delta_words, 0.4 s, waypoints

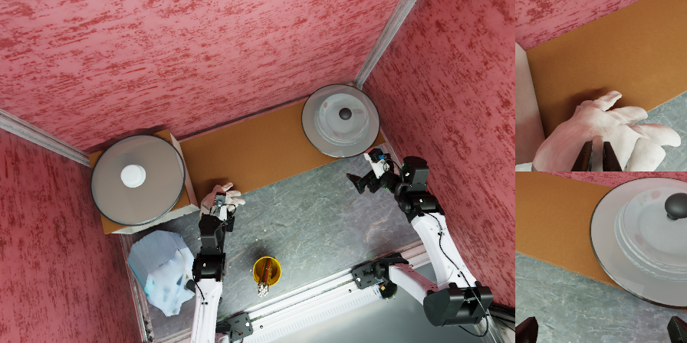R 346 868 248, -51 62 60, 77 1 64, 97. L -134 883 124, -1 59 80, 98 15 -10, 9. Camera 1064, -1 97 26, 100 1 0

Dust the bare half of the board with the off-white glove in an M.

R right 0 tipaway 0 open 1 L left 37 down 14 away 32 tipaway 1 ccw 21 tipleft 1 close 9
